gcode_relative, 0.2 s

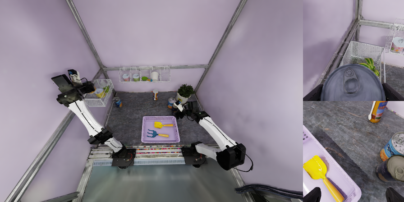R 300 -166 204, 54 53 -65, 70 -72 0, 88. L 358 518 482, 88 23 -41, 25 -97 2, 74. Camera -121 59 877, 63 -1 -77, -2 -100 -1

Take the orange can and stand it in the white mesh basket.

T1 G91 G1 X0.0 Y0.0 Z0.0 A0.0 B0.0 C0.0 S88.4
T2 G91 G1 X-0.1 Y0.3 Z-11.8 A-0.4 B2.0 C-0.3 S59.6
